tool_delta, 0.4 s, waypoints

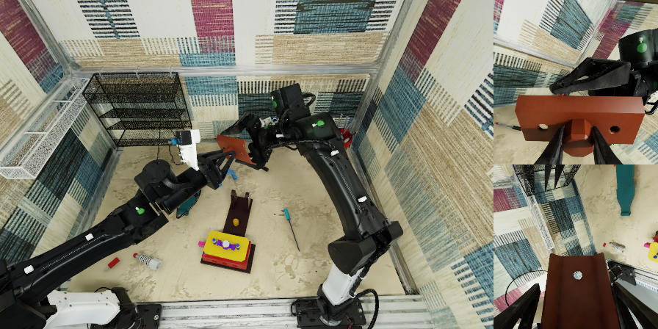R -44 468 444, -86 48 18, 41 85 -32, 82. L -56 464 413, 72 -5 69, 58 -49 -65, 30. Camera 881, -1 77 63, 100 2 0

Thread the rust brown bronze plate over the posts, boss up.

R518508463498494507499 L502496500503501499470
